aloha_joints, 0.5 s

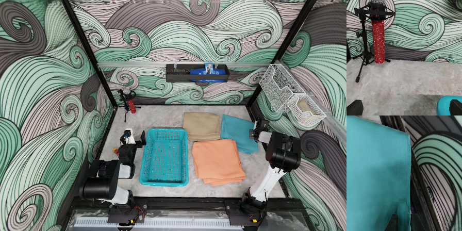R joints -22 116 64 3 15 -14, 443 -524 28, 51 -47 -72, -33 -88 34, 15. L joints 1 87 12 73 2 -5, 367 301 155, 100 -3 -4, -3 -100 9, 94. Camera -105 63 881, 64 1 -77, 1 -100 -1
[0.012, 1.516, 0.201, 1.276, 0.041, -0.087, 1.00, -0.376, 2.024, 1.125, 0.053, 0.254, -0.242, 0.16]

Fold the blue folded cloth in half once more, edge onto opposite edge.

[0.012, 1.516, 0.201, 1.276, 0.041, -0.087, 1.00, -0.377, 2.035, 1.122, 0.065, 0.256, -0.242, 0.00]
